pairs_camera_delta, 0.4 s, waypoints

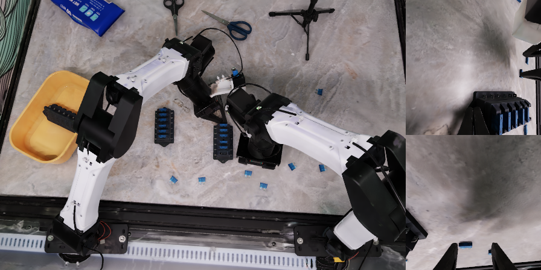R 133 69 833, 2 46 89, 97 19 -12, 37. L 53 -39 880, 59 63 51, 7 59 -81, 0. Camera 845, -3 -31 -95

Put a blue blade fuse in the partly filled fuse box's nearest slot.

R: position x=-12 y=+6 z=-2 rotation rx=-5.9 ry=-2.5 rz=+0.3 grip=-1 | L: position x=-10 y=+5 z=+19 rotation rx=+1.4 ry=-3.5 rz=+1.8 grip=+1
